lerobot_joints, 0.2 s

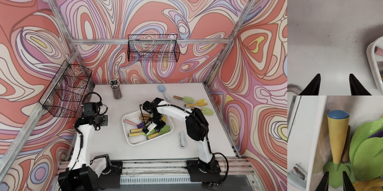R joints 48 121 99 -81 -8 -80, 219 -29 80, -27 -7 -96, 77 59 -25, 24. L joints 11 61 51 -52 5 8, 257 340 163, 48 2 -88, 4 -100 0, 50. Camera -122 64 892, 63 0 -78, -1 -100 -1
{"right_j1.pos": 47.6, "right_j2.pos": 121.2, "right_j3.pos": 99.0, "right_j4.pos": -81.0, "right_j5.pos": -8.4, "right_j6.pos": -80.1, "right_grip.pos": 26, "left_j1.pos": 11.4, "left_j2.pos": 60.9, "left_j3.pos": 50.9, "left_j4.pos": -51.5, "left_j5.pos": 4.5, "left_j6.pos": 7.9, "left_grip.pos": 54}

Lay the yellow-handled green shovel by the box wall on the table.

{"right_j1.pos": 48.0, "right_j2.pos": 121.2, "right_j3.pos": 94.2, "right_j4.pos": -76.5, "right_j5.pos": -9.0, "right_j6.pos": -78.8, "right_grip.pos": 25, "left_j1.pos": 11.4, "left_j2.pos": 60.9, "left_j3.pos": 50.9, "left_j4.pos": -51.5, "left_j5.pos": 4.5, "left_j6.pos": 7.9, "left_grip.pos": 54}
